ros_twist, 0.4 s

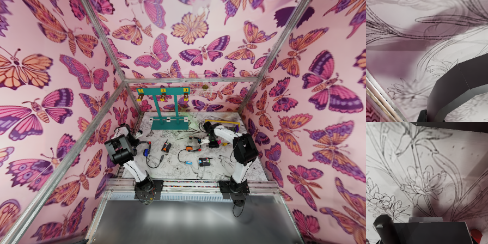R 314 -187 44, 2 -13 -99, 100 6 1, 64. L 295 480 46, -1 0 -100, -39 -92 0, 7. Camera -107 35 872, 63 3 -78, 2 -100 -2

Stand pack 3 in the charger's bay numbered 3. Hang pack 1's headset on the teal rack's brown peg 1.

right_twist: {linear: {x: 0.055, y: -0.029, z: 0.039}, angular: {x: 0.21, y: -0.27, z: -0.45}}
right_gripper: {position: 0.049}
left_twist: {linear: {x: 0.033, y: -0.009, z: 0.096}, angular: {x: 0.07, y: -0.36, z: 0.07}}
left_gripper: {position: 0.000}
